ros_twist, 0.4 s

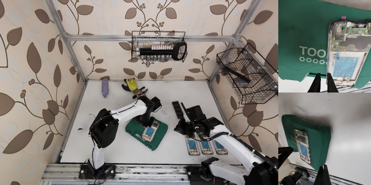R 214 -153 122, 24 50 -83, -39 -74 -55, 0. L 251 36 96, -1 0 -100, -43 -90 0, 10. Camera -135 62 899, 63 1 -77, 1 -100 -1

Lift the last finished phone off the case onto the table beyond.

right_twist: {linear: {x: 0.039, y: 0.152, z: -0.005}, angular: {x: -0.58, y: 0.31, z: 0.00}}
right_gripper: {position: 0.044}
left_twist: {linear: {x: 0.000, y: 0.252, z: 0.044}, angular: {x: 0.00, y: 0.00, z: 0.02}}
left_gripper: {position: 0.009}
